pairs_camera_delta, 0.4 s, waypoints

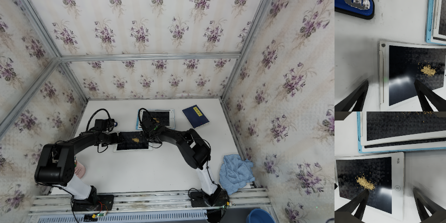R -120 181 971, -29 30 91, 95 14 26, 90. L -331 191 962, 24 27 93, 96 -23 -18, 90. Camera 894, 1 -63 -77

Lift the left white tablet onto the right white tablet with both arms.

R: position x=-24 y=-5 z=+4 rotation rx=-0.4 ry=-1.3 rz=+0.4 | L: position x=+24 y=-6 z=+5 rotation rx=-0.8 ry=-0.3 rz=+0.0
